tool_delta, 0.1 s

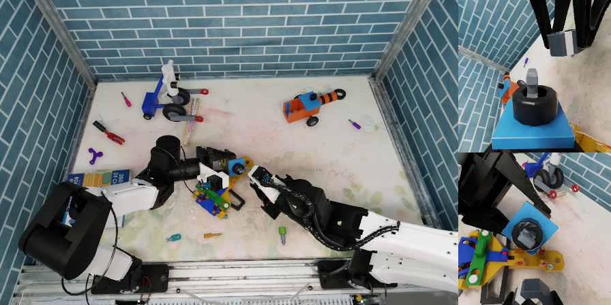R 66 674 309, -60 43 67, 64 -25 73, 28. L -5 685 372, 94 23 26, -2 79 -61, 48. Camera 833, -1 86 51, 100 1 0

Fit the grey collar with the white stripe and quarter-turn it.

R544497495496522492487 L500500500500500500486
